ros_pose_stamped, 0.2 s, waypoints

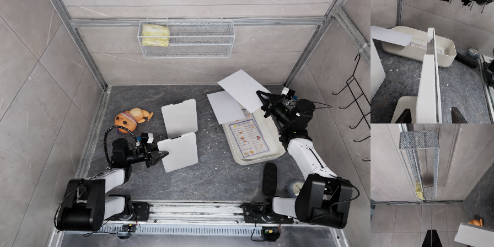R 418 -255 318, 83 56 -2, -2 0 -100, 0. L 235 141 159, 30 -95 -10, -91 -31 27, 43. Camera -104 28 932, 52 3 -85, 2 -100 -2
right_pose: {position: {x: 0.4183, y: -0.2551, z: 0.3178}, orientation: {x: -0.628, y: 0.337, z: -0.325, w: 0.622}}
right_gripper: {position: 0.0004}
left_pose: {position: {x: 0.2348, y: 0.1409, z: 0.1590}, orientation: {x: 0.652, y: -0.351, z: 0.482, w: 0.469}}
left_gripper: {position: 0.0434}

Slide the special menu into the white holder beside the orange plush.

right_pose: {position: {x: 0.4183, y: -0.2551, z: 0.3177}, orientation: {x: -0.627, y: 0.337, z: -0.325, w: 0.623}}
right_gripper: {position: 0.0000}
left_pose: {position: {x: 0.2288, y: 0.1574, z: 0.1600}, orientation: {x: 0.660, y: -0.359, z: 0.466, w: 0.467}}
left_gripper: {position: 0.0444}
